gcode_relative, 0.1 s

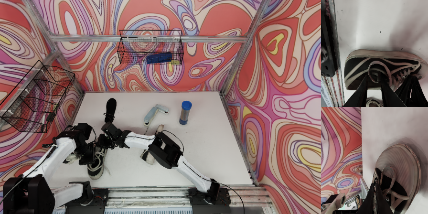R 258 306 60, 1 84 -55, 9 -55 -83, 3. L 166 304 78, -2 0 -100, 97 26 -2, 25. Camera -118 -57 873, 63 -1 -78, -1 -100 0

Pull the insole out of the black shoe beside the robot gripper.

T1 G91 G1 X0.5 Y0.8 Z1.1 A0.7 B-0.3 C0.0 S2.7
T2 G91 G1 X-0.1 Y0.2 Z-1.9 A0.0 B0.0 C0.0 S25.2
